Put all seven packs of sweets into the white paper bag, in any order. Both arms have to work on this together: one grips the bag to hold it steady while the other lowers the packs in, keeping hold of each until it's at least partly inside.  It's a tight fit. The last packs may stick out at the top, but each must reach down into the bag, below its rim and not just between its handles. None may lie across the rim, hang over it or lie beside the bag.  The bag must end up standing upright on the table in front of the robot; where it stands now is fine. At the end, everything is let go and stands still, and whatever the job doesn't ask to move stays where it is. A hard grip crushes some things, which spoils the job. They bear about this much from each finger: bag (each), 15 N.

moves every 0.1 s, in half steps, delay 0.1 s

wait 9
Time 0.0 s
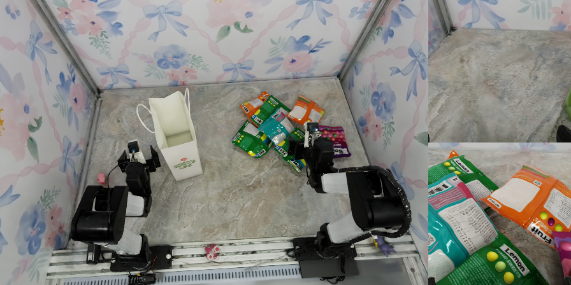C561 R577721382495542590600497506093 L421717365473524593596506526093

R510464497498496492460 L491498520486518503500
R518428493499494484460 L482494539472536506500
R545428487500484464479 L478468541467556508500
R569444486501476446500 L494456530466574506500
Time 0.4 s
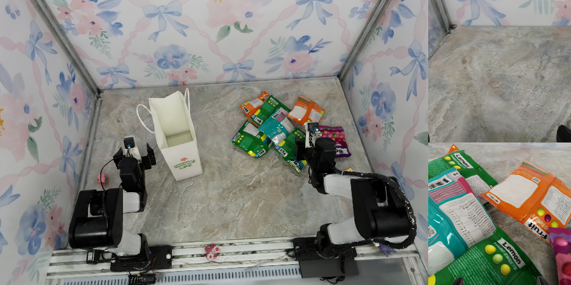C561 R579717380496544590599493508053 L416714369477528593597509521093

R580496471494468432500 L519446485468584498500
R570526460488460425500 L537438452473586490500
R559524451492454423500 L555418421485580483500
R553522447494450422500 L565400412497574480500
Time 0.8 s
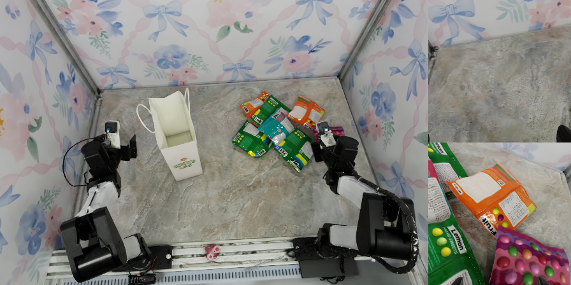C561 R594715376501547588591464518053 L409699371504536593599512492093

R547516443498448422500 L571390408503572476500
R543512444500446422500 L569382412505570474500
R538510440502446422500 L571372420505572474500
R532510440502444422500 L574366424505574474500
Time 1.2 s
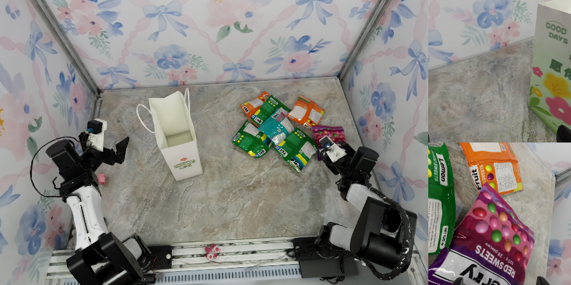C561 R605719367502549587567435535053 L413679360532531590593507465093

R524510437504444422500 L589372451499582478500
R518508439506446422500 L600386476493586478500
R509526444508448426500 L599422488489576477500
R505540452508450430500 L601448482487566477500
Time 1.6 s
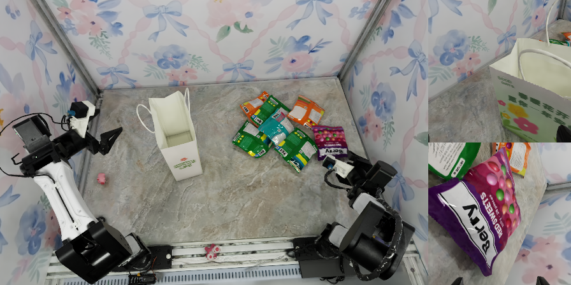C561 R613721357502548588530416545053 L419655359561528574575509435093

R495556476507460450500 L578472470487544477500
R492558500508472466500 L550482465491524479500
R491540512511480479500 L532490466491512481500
R499518516515488483500 L523488475495508484500
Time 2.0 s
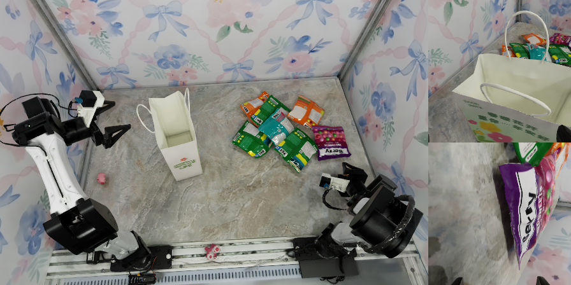C561 R613733351498550587506414550053 L428652359576529558560504420093

R500500500500500500500 L500500500500500500500
R500500500500500500500 L500500500
R498494494496502504500
R498502494496502504500
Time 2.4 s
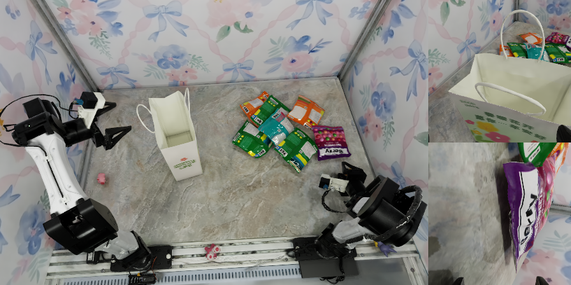C561 R614733352498547588502412547052 L428652358576529558559505419093

R496506494496502506500 L504502494
R498504496 L504502494494500496500
R498502498 L504502494494500496500
R498502498 L504500494
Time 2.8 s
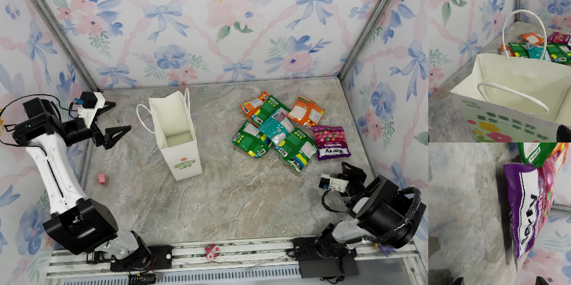C561 R613733352498548588502412548052 L428652359576529558559505419093

L504500494
L502500496
L502500496
hold
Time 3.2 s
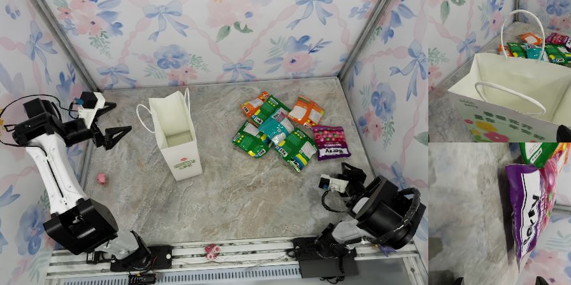C561 R613734352498548587504413549052 L428652358577529557559503419093

hold
hold
hold
hold
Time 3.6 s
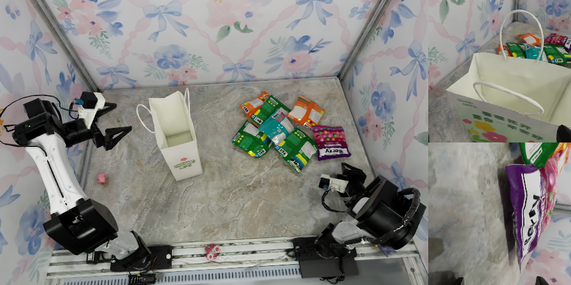C561 R613734351497549587504413549052 L429652358577529557559503419093

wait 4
R503500526502498496500
R505500550504496492500
R508500573509496490500
R515500579511498491500
R514500573508502492500
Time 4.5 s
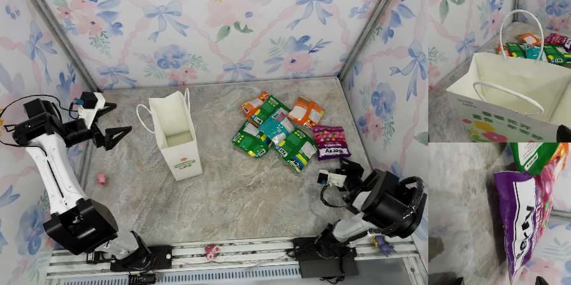C561 R613734359495547588500412547052 L429652358577529557559502419093

R512500567504504494500
R509502561502506498500
R509502561500506498500
R510500543
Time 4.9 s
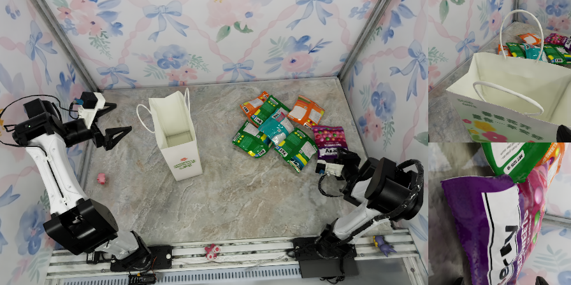C561 R613734369496545589498411545052 L429652358577529557559502419093

R509500525
R507500510500504500495
R504498508500502502495
R503494510500502500494
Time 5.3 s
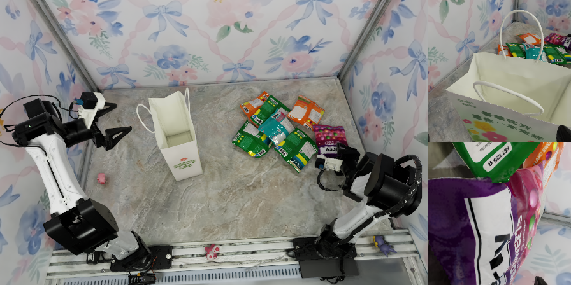C561 R614734373498545589498411545049 L429652358577529557559502419093

R501490512500500500494
R501488512502500498494
R503486512504500498494
R503482512504500496494
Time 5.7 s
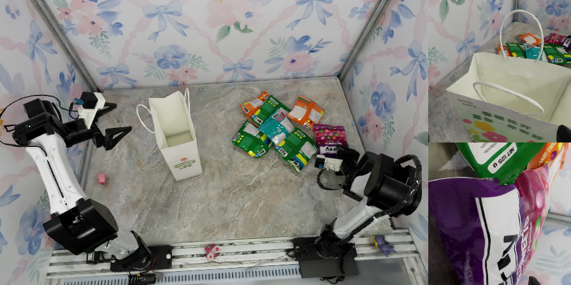C561 R614735373498547588500412547041 L429652358577529557559502419093

R503482512506500496494
R503480514506500496494
R503482512506500496494
R504486508504500498494
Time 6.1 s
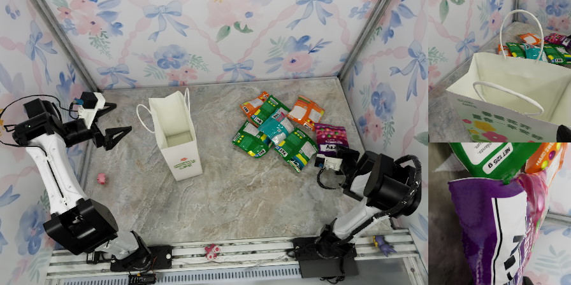C561 R614734373498547588500412547032 L429652358577529557559503419093

R502488506504498498494
R502490506504498498494
R502490506504498498494
R500492504504498498494
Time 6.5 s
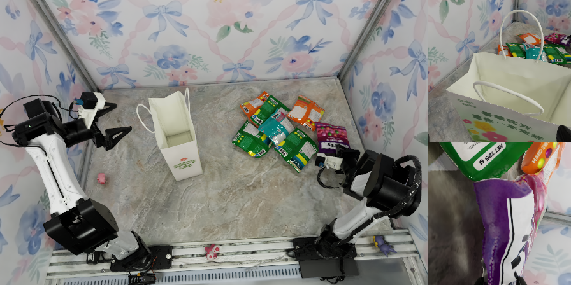C561 R614733374498546589500411546023 L429652358577529557559503419093

R500494504502498498494
R500494502502498498494
R500494502502498498494
R498496502502498500495
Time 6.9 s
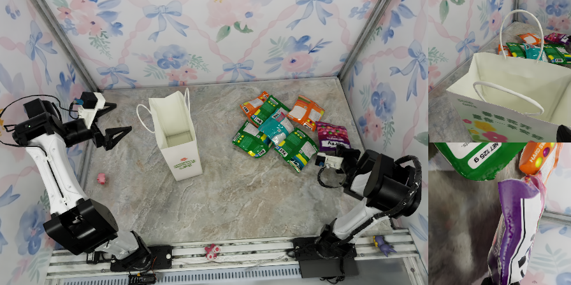C561 R614733374499546589499411546014 L429652358577529557559503419093

R498500500
hold
hold
R498500500500498500508
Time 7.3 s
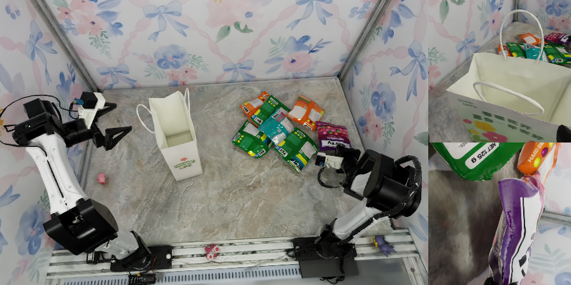C561 R614732374498546589499411546012 L429652358577529557559503419093

R498500500500500500508
R500500500500500498505
hold
hold
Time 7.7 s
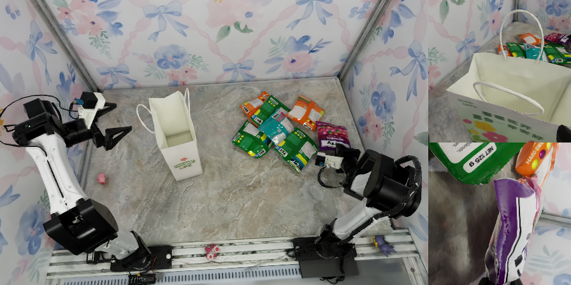C561 R614732375497545589499411545019 L429652358577529557559503419093

R502502498
hold
R502504498
R502504498500502500490
R502504498498502500490
R502504498498502500495
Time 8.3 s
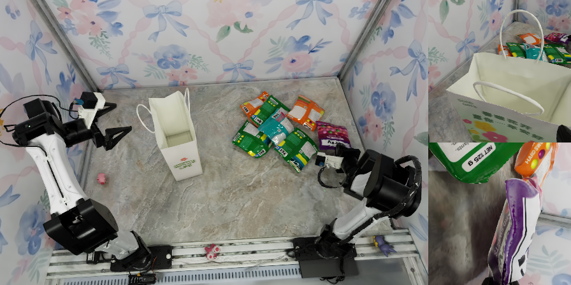C561 R614732375498545589498411545013 L429652358577529557559503419093

R500504498
R500504498
R498504498
hold
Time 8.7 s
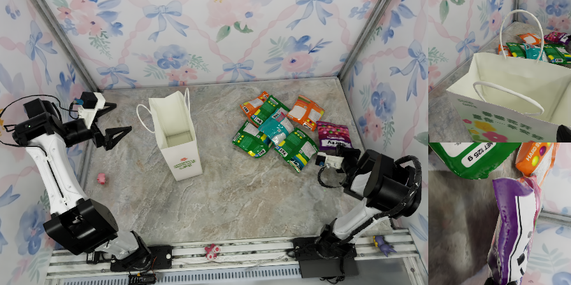C561 R614732375499545589498411545011 L429652358577529557559503419093

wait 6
R500498500499500512500 L531498514500512498500
R502494498499500522500 L563498528498524494500
R510482501499498546500 L586500541498534492500
R514470503500498568500 L587502551497534490500
R524462503499498590500 L563522548497524490500
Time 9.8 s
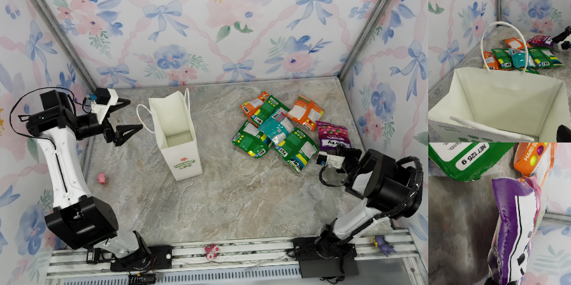C561 R615732375494546589508412546011 L439652361584527546547503412093

R524460501500498604500 L546540537496516492500
R522466501499494614500 L523544525496506494500
R518478497497492620500 L509544521
R497450486495490618500 L503524516
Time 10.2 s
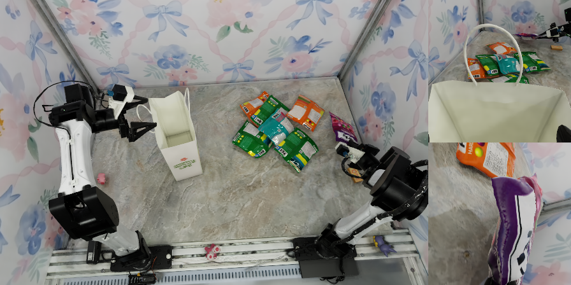C561 R623725376479538590546423543011 L447658365589525537539499408093

R477406475496488610500 L501506512
R432396502491484590500 L502498508502500500495
R402392534488478565500 L504498504500500500495
R376410563488476541500 L504498502500500500495
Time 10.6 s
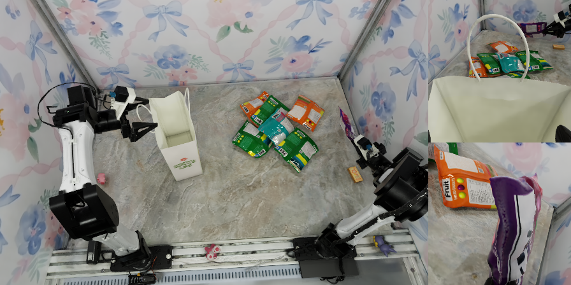C561 R622715376464527589576453545011 L447660366589524538539499408090

R360434572484476529500 L504500502500502500495
R364454562481482519500 L502500500500500500495
R376458559481490511500 L500500500498500500495
R381452551486494505500 L500502500498500500495
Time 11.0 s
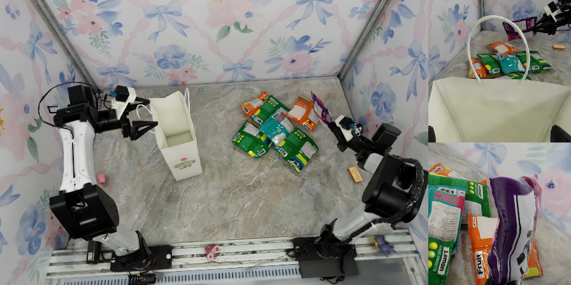C561 R597706386446527579571465561011 L447660367589524538539499408084

R379444545490496503500 L500502500500500500495
R378440535492498504500 L500502500500500500495
R376436529494498502500 L500502500500500500509
R377432519496498504500
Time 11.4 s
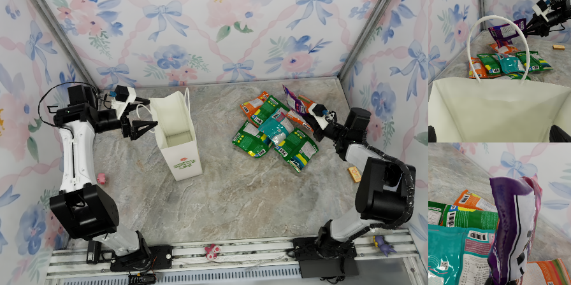C561 R573701392438532572566470569011 L447660367589524538539499408083

R377428511498498504500
R378426499500500504500
R378420493502500506500
R379416483504500508500
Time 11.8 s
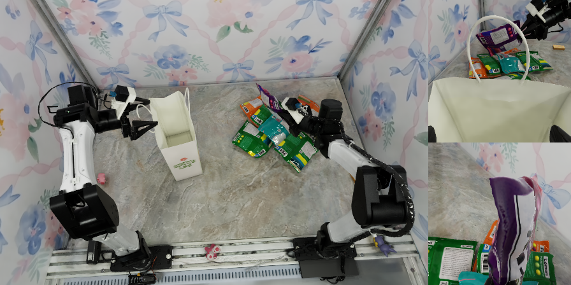C561 R548694391433535566560474575011 L447660367589524538539499408083

R381410477504500508500
R386406467505502510500
R388402460505502512500
R395400450505502514500
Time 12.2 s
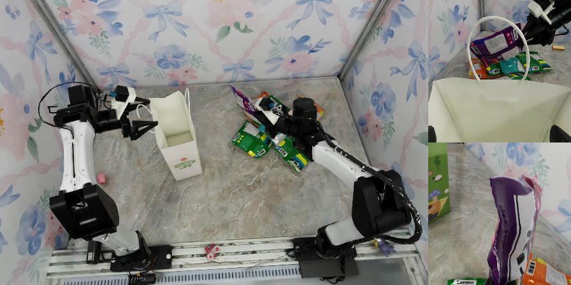C561 R525686383428535560555476580011 L447660367590524538539499408083

R399398446505502516500
R405394436505502518500
R410390431505502520500
R416388421505502522500
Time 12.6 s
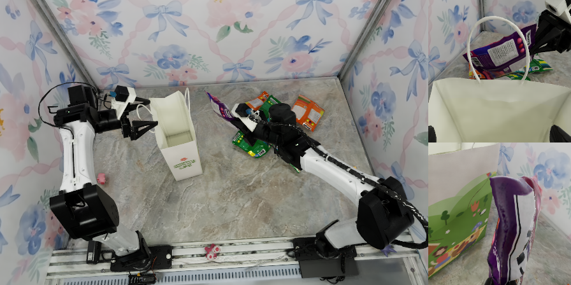C561 R506678370423534555551480584011 L447660367590524538539499408083

R423384417505502524500
R433382410503502526500
R439380404502502528500
R446376397500500532500
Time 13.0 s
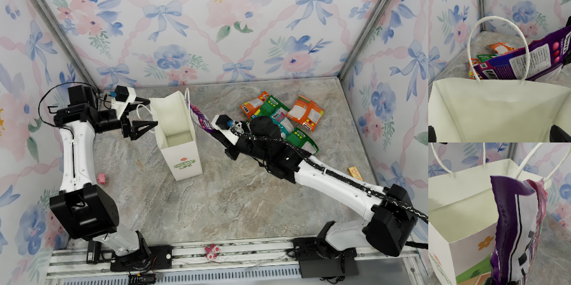C561 R491669353419531550548484586011 L447660367590523538539499408083

R448372387500498534500
R461372382496496534500
R473372382494498536500
R486382403496498534500
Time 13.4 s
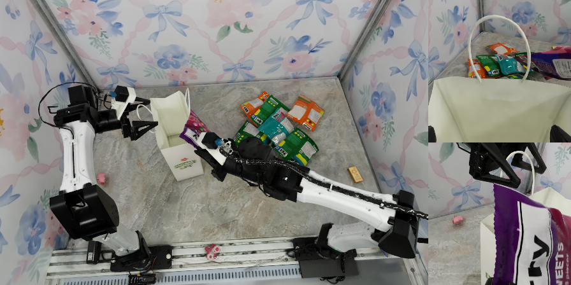C561 R481658332414525545544491589010 L448659366590523537538499408083

R493390419496498532500 L496500504
R506414470499506524500 L496500504
R512434505499512520500 L498498504
R513446517501512516500 L498498504
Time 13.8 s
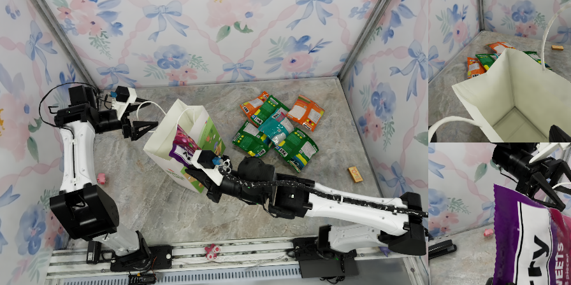C561 R477649317410520538538497593010 L448660366590524537539499408082

R511446515503510516500 L498498502
R509444513503508516500
R509444511503506518500
R508446508503506516500
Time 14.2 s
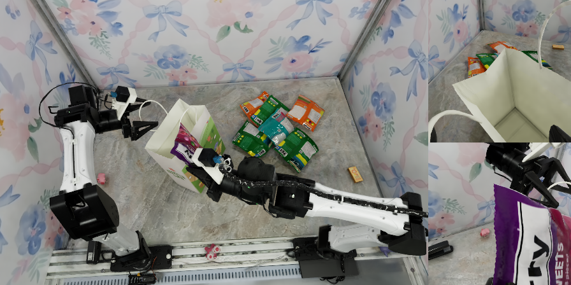C561 R478649318411520540541498591010 L448660366590524537539499408082

R506458506503504514500
R502468504503502510500
R500482502502500506500
R498492502
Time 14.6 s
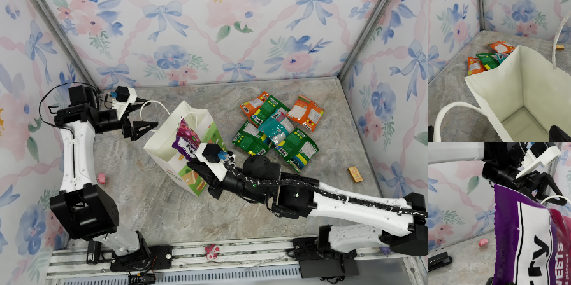C561 R479644318411515542543499590010 L448660366590524537539499408082

R500496502
hold
hold
hold
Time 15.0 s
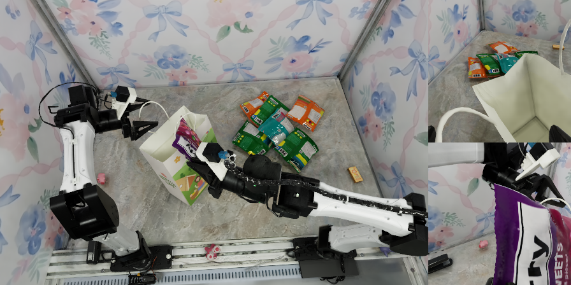C561 R479643318411514542543499590010 L448660366590524537539500408082

hold
hold
hold
hold
